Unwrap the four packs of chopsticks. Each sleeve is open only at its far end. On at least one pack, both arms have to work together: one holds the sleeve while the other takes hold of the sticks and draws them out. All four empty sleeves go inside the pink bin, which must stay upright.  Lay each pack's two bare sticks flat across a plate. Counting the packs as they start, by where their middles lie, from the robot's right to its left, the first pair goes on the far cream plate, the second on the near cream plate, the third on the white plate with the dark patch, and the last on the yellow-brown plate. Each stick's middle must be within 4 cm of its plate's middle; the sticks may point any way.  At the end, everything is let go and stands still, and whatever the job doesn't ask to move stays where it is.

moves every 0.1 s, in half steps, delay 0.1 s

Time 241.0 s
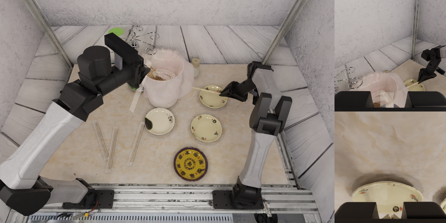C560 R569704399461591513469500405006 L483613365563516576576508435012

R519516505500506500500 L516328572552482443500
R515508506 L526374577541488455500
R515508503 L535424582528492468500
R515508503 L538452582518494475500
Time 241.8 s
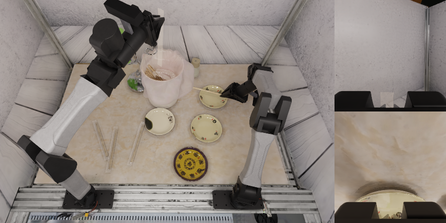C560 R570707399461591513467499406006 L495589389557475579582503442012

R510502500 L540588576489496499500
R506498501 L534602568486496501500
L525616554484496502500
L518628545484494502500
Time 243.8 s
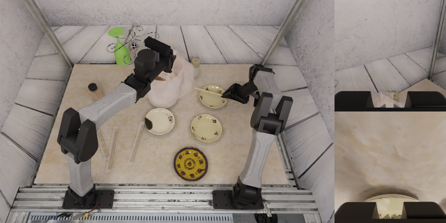C560 R572707399461591514466499406006 L506645407556504583583501444012

L500494500
L499494498
L499496498
hold
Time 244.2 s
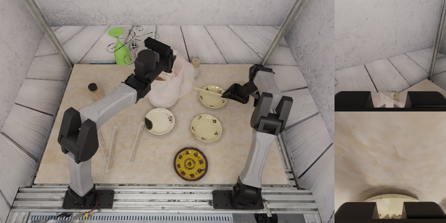C560 R572707399461591514466499406006 L506645407556503583583500444012

hold
R501504504 L500498500
R502508509503500500500 L500498500503500498500
R502518506 L500510500
R502528506 L500520500
R500534503500500500500 L500524500500500500500
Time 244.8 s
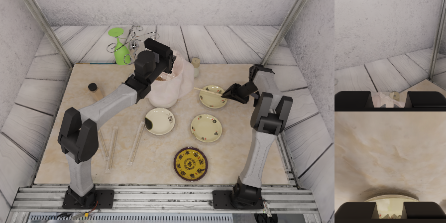C560 R572708399461591514466499406006 L506646407556502583583500444012

R500530503 L500520500498500501500
R499524506 L500510500
R501522504 L501506502
R502514506 L501506502500500500514
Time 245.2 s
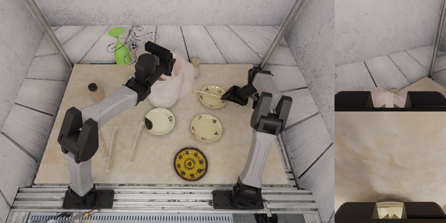C560 R572711398461591513466499406006 L505649406556503583583500444012

R503512507 L501504502500500500514
R502510506 L501504502500500500509
R502510506 L501504502
R501510504 L501504502
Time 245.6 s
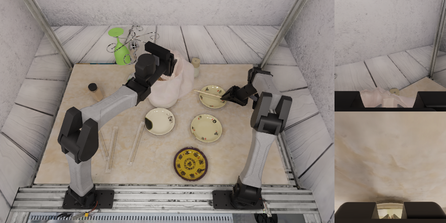C560 R572711399461591514466499406006 L505649406556503583583500444025

R500510503 L501504502
R500510500 L501504502
R500510500496500501517 L501504502
R499510498496500501517 L501504502
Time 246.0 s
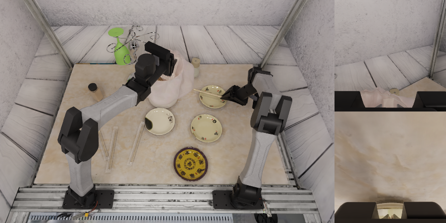C560 R572711399462591515466501406008 L505649406556503583583500444025

R499510498496500501512
R500504500
hold
R501494502
